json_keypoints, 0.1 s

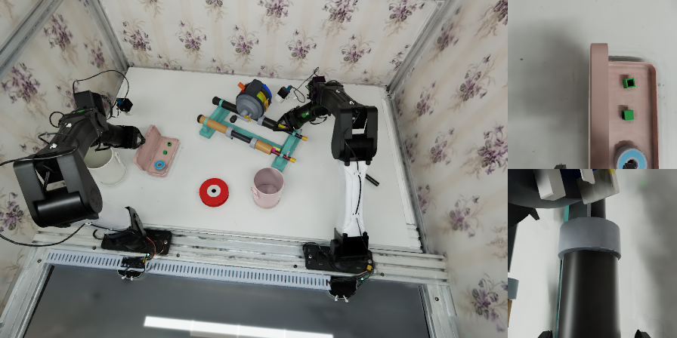R 449 -98 54, -8 78 -62, 79 -33 -51, 46. L 301 363 106, 47 -21 -86, -10 -98 18, 32. Camera -188 -47 839, 50 3 -87, 9 -100 2
{"right": {"points": [458.7, -191.5, 128.5, 423.1, -86.9, 71.1, 475.8, -108.8, 37.0]}, "left": {"points": [244.6, 388.5, 208.7, 298.4, 338.1, 110.5, 303.8, 388.8, 101.1]}}

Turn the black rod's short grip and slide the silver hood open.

{"right": {"points": [457.2, -190.4, 135.5, 423.4, -86.1, 76.9, 475.5, -107.7, 44.5]}, "left": {"points": [245.7, 388.8, 214.1, 301.0, 338.0, 117.0, 306.7, 388.5, 107.6]}}
